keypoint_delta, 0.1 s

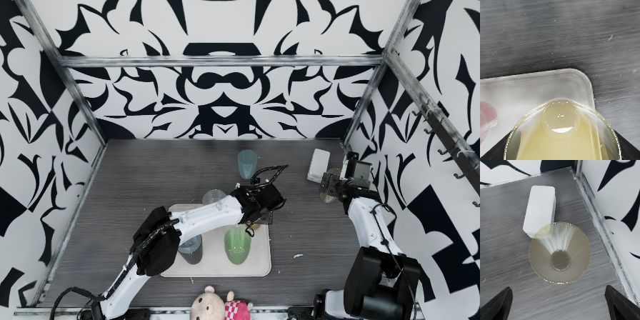R 351 747 497, 17 72 67, 97 0 -25, 89. L 57 837 433, 8 89 45, 99 -3 -12, 82. Camera 919, 1 78 63, 100 -1 0

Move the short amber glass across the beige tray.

R500500500495500501504501498 L496503503471501508515495500
